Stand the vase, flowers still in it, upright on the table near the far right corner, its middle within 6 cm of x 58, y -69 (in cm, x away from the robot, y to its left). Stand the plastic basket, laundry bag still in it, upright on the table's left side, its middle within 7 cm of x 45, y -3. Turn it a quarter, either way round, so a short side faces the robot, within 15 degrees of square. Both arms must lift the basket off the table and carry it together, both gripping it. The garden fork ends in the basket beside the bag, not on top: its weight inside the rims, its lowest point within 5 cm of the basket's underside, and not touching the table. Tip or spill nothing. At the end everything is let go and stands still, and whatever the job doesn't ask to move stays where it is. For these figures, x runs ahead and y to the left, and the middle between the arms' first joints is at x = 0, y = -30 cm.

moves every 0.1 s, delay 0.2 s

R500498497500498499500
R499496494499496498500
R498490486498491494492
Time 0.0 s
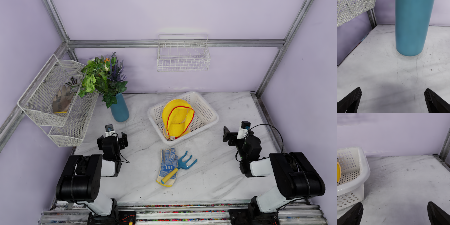C550 R583693384498520598600508501093 L426701379473533590596507526093

R497483480497488491492
R496480472496483488491
R492483467493478485495
R488492464489475484493
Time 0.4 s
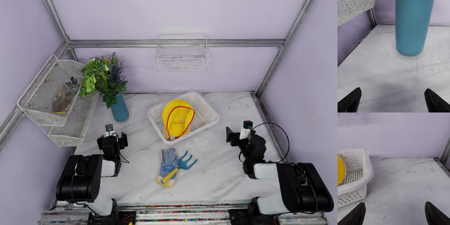C550 R584687380493519598600504507085 L426701379473533590596507526093

R483497463487473483500
R475500466486472483494
R469503467486472483500
R462508468487472484494
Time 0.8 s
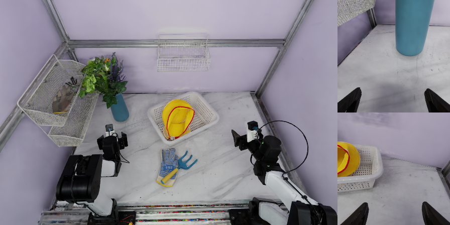C550 R584679371478524595596488525077 L426701379473533590596507526093

R459510469488473484500
R456509470489474484494
R456505471491474483500
R459503472492476483493
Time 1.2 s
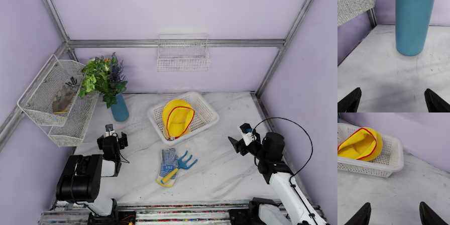C550 R574679362461538584584478550070 L426701379473533590596507526093

R462502473493477483495
R465503474493478483494
R467504475493479482500
R468505475493479482487
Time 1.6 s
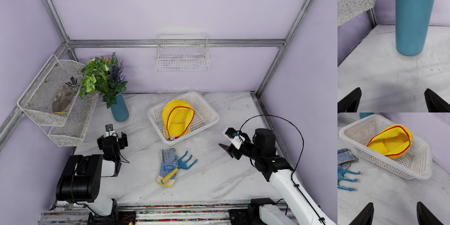C550 R560678355447550568563470572062 L426701379473533590596507526093

R468504475493480482489
R470504475493480482494
R470503476494480482500
R471503476494480481500
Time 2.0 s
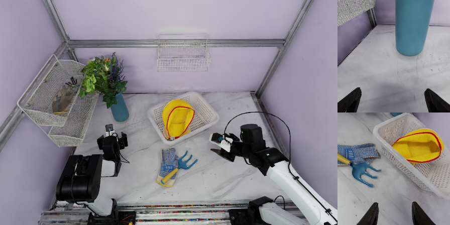C550 R547678347441563550538467586049 L426701379473533590596507526093

R472503476494480481500
R473506478494480482500
R474510479494480482500
R475516481494480482500
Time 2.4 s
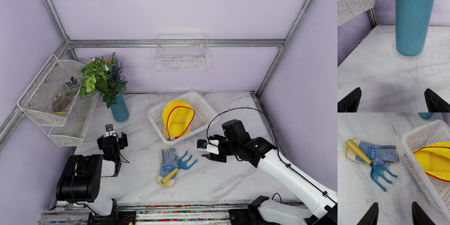C550 R535678341443575533511468594049 L426701379473533590596507526093

R475519483495479482500
R475522485495479482500
R475522486495478482500
R474523486495478483500
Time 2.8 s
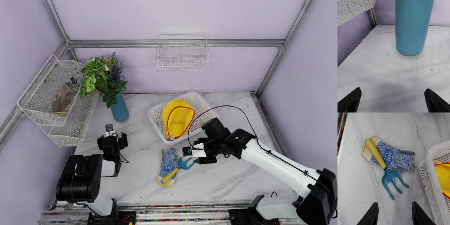C550 R525683336451586516485474595049 L426701379473533590596507526093

R475523486495478483500
R487515488496484487500
R490514488496485488500
R492511489496486488500
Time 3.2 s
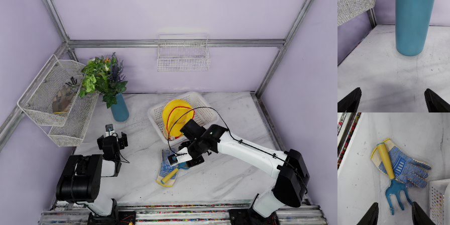C550 R514690333462593502461482591049 L426701379473533590596507526093

R489512489496485488500
R494511489496489490500
R499510489496490491500
R501507490496492491500
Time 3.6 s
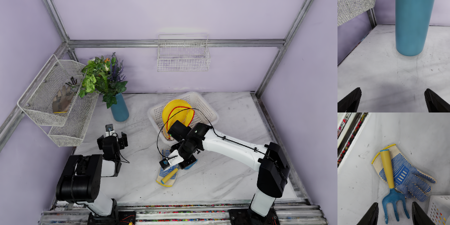C550 R508694332470595496449487585049 L426701379473533590596507526093

R498507492496492492500
R499508491496492492500
R501508491496493492500
R503505491497494493500
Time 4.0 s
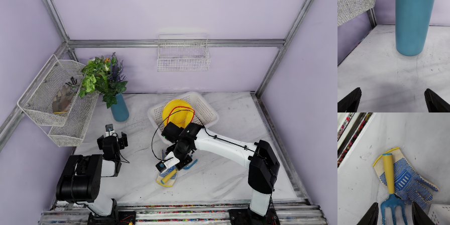C550 R505696332475597493442491581049 L426701379473533590596507526093

R502505491497494493500
R502505491497494493500
R502506492497494493500
R505505492497496494500
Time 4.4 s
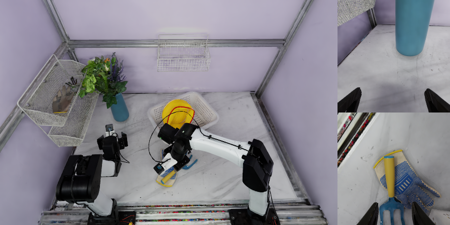C550 R504697331479597491438494578049 L426701379473533590596507526093

R507503493497497494500
R507502493497498495500
R507502494497498495500
R507503493497498495500
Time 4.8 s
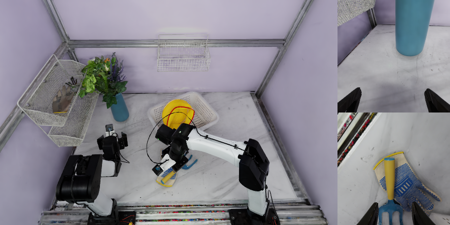C550 R503698331481598490436495577049 L426701379473533590596507526093

R506502494497498496500
R504501496498499498500
R502500498
hold
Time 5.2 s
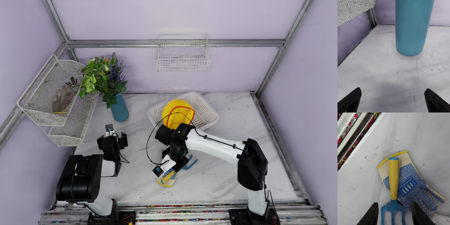C550 R504698329484598488435499576049 L426701379473533590596507526093

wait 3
R498505498
R495511497
R493523494
R491531492
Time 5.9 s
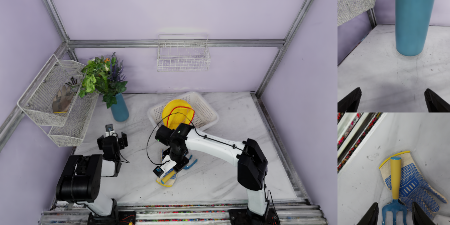C550 R504699329485598487434499576049 L426701379473533590596507526093

R492532493
R492529497
R494524500501503501500
R495521501501503501500
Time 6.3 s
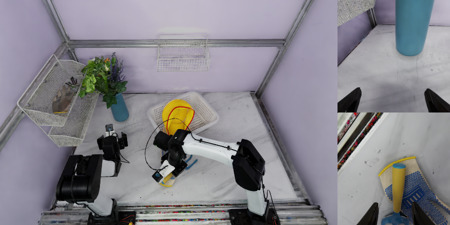C550 R503706327486598486433501574049 L426701379473533590596507526093

R496519501
R497517500
R498514500
R499513500
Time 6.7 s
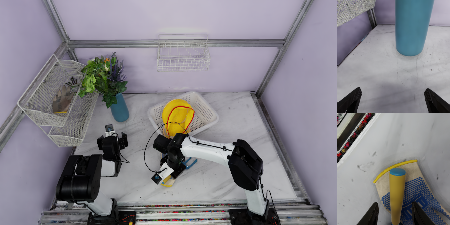C550 R502711327485598487433500574049 L426701379473533590596507526093

R499514500
R500515499
R501514499
R501511499
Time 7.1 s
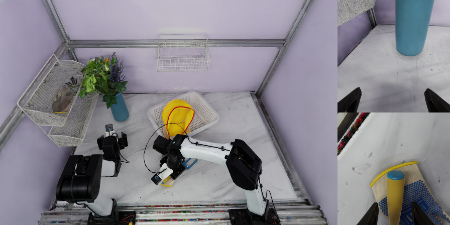C550 R501714327484598487433499574049 L426701379473533590596507526093

R501508500
R501506499
R502506499
R502506499
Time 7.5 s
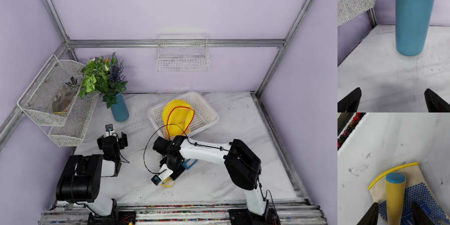C550 R501715327484598487433499574049 L426701379473533590596507526093

R502506499
R502506499
R501504500
R500502500
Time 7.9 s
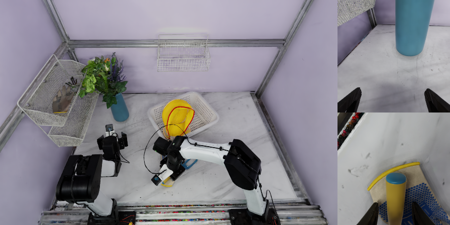C550 R501716327484598487434499575049 L426701379473533590596507526093

hold
hold
R500500500500500500460
R500500500500500500460
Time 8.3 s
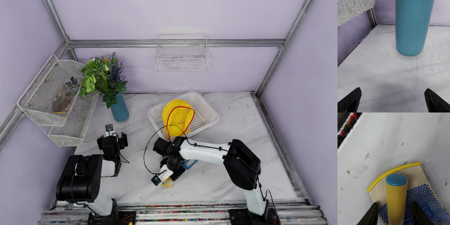C550 R501717327485598487435499576049 L426701379473533590596507526093

R502500499499500499471
R502500499499500499480
R502500499499500499480
R502500499499500499480
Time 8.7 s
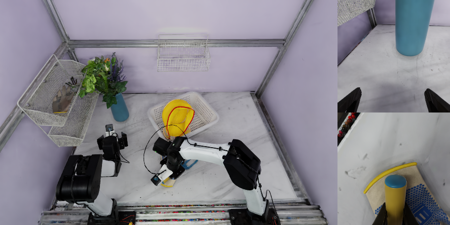C550 R501717327484598488435499576021 L426701379473533590596507526093

R502495499
R501491499
R500476498500501501490
R497463499500503504490
R493450498501506507490
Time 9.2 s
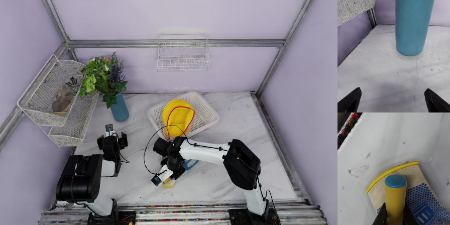C550 R502716326486598487435501576021 L426701379473533590596507526093

R490439497501508511490
R488432495502509513490
R487430493501510515490
R488433491501511515490
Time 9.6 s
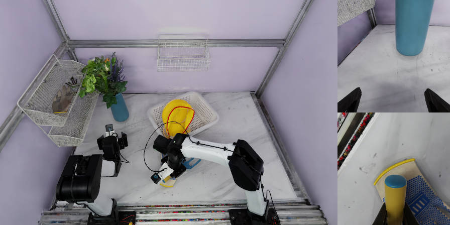C550 R502708326485598487439501579021 L426701379473533590596507526093

R489435490500512515490
R490447492500509513490
R489446493500510514490
R488443492500510514490
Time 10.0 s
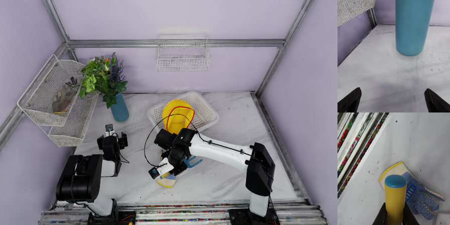C550 R500693323475596491447495585021 L426701379473533590596507526093

R487437491500512516490
R488442492501509515490
R489441491501510516490
R489441491500511516490
